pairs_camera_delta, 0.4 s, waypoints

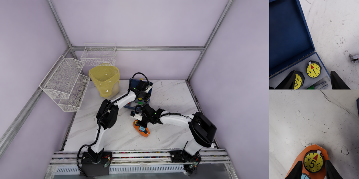R 25 255 871, -54 41 73, 28 -73 62, 37. L 105 49 968, 45 13 88, 71 55 -44, 54. Camera 901, 2 -64 -77

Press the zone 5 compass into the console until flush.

R: rotation rx=+0.1 ry=-0.2 rz=+0.0 grip=-26 | L: position x=+0 y=+3 z=+3 rotation rx=-0.5 ry=-0.3 rz=+0.2 grip=+1
